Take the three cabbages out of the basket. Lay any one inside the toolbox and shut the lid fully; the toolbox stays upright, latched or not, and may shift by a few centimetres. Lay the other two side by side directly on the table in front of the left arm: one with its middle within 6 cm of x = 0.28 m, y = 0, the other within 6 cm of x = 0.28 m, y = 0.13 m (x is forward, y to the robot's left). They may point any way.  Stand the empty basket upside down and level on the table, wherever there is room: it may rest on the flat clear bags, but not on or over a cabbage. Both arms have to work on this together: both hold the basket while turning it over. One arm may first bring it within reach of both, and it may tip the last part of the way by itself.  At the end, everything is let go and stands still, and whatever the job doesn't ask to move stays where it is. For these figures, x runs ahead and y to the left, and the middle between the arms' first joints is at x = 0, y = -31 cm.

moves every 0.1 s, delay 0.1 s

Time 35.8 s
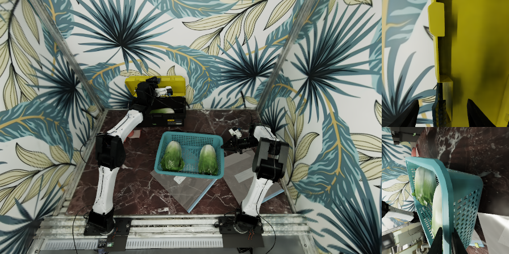C551 R539695369414551508551586495013 L445647453512505599499600495037

L500501500499500500460
L500502500499500500467
L500502499499500500489
L500502499499500501489
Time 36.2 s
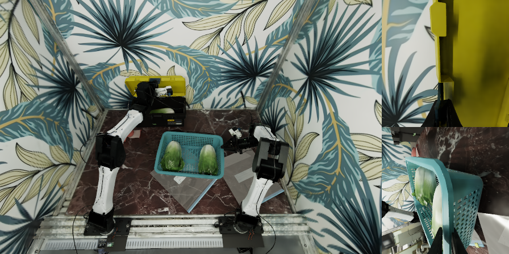C551 R539695369414551508551586495013 L445647453512505599499600495011

L501503499499501501489
L500503499
L500503499
L500503499
L500503499
L500502499
L500502499
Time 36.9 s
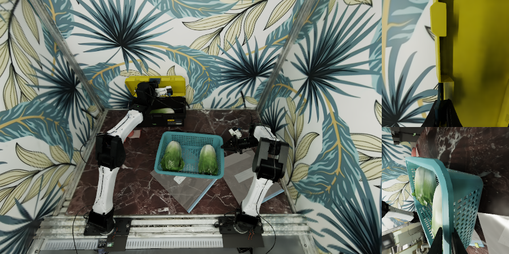C551 R539695369414551508551586495013 L445647453512504599499600496011

L500502499
L500502499
L500502499
L500502499
L500502500
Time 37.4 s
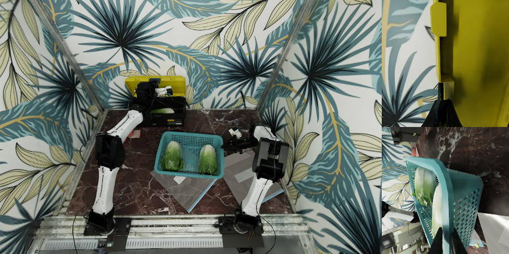C551 R539695369414551508551586495013 L445647452512505599499600495011

L500502500
L500502500
L500504494
L500505487
L500508478
L500510473
L501514469
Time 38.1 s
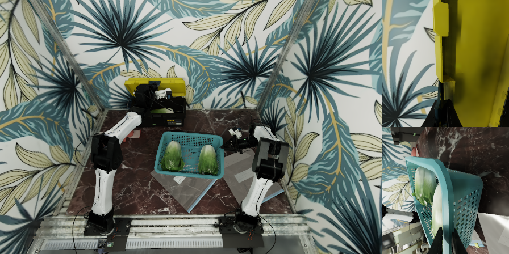C551 R539695369414551508551586495013 L445650444514507599499600493011

L501517466
L501521465503498501490
L501524466503498501490
L501526469503498501490
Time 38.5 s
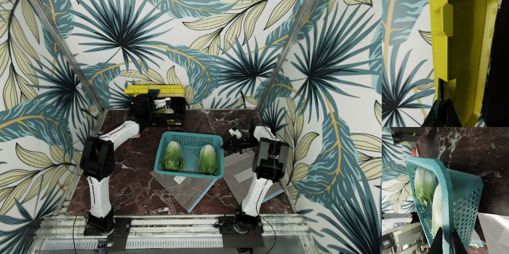C551 R539695369414551508551586495013 L445656433514509599499600491011

L501528471503498501490
L501530474503498501490
L500531477503498501490
L499529482504497501490
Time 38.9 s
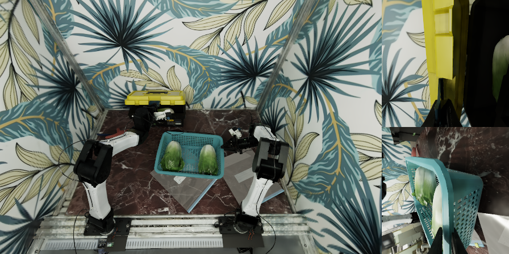C551 R539695369414551508551586495013 L445670422515512598499599488011

L498525486505497501490
L498516491507497501490
L499512495509497501490
L500512498507497501540
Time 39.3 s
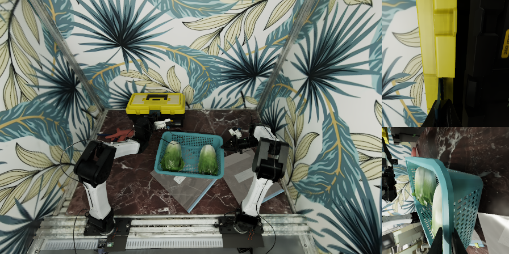C551 R539695369414551508551586495013 L445679417515513598499599487011

L500512500505497501540
L501508502504497500540
L501497504507497497531
L502493505508498496525
